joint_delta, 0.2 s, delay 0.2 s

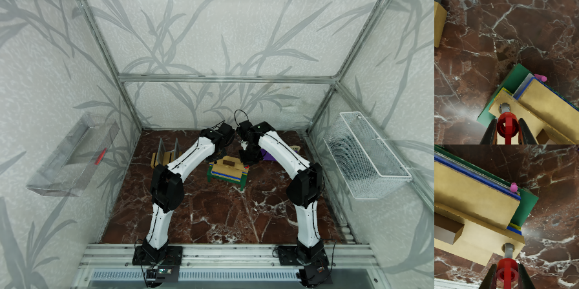R joints 31 123 122 -87 -1 22, 356 -88 166, 3 6 -100, 15 -99 -5, 21. L joints -34 119 115 -70 -18 -54, 401 76 167, 37 9 -93, 35 -93 5, 21. Camera -115 62 886, 64 -1 -77, 0 -100 1

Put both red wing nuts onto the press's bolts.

R498498500505501499479 L502500500502499500479
